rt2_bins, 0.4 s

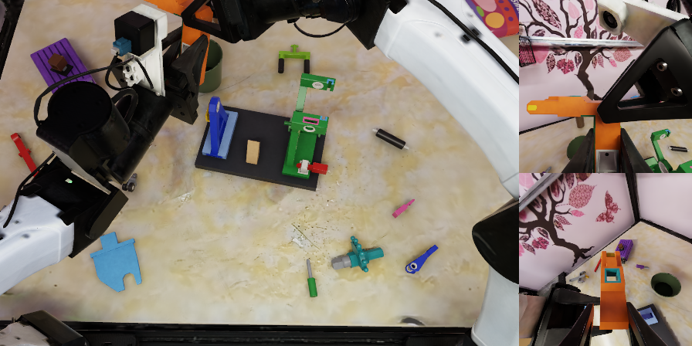R 388 89 317, 19 87 -45, 81 -40 -42, 38. L 367 107 286, 89 -44 5, -44 -90 -1, 27. Camera -2 12 712, 41 1 -91, 1 -100 -1

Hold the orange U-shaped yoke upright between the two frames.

0 124 113 136 126 128 129 151 128 128 127 128 128 128 255
